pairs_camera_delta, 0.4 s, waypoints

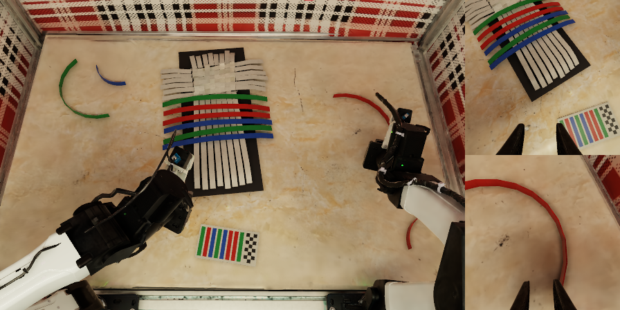R 373 -16 888, 22 -31 92, 96 23 -16, 26. L -105 76 727, 27 -21 94, 90 41 -17, 31. Camera 859, 1 -40 -92

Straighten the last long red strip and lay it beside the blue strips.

R: position x=+34 y=+10 z=+14 rotation rx=-3.2 ry=+2.3 rz=+16.7 grip=+1 | L: position x=+0 y=+0 z=+0 grip=+1
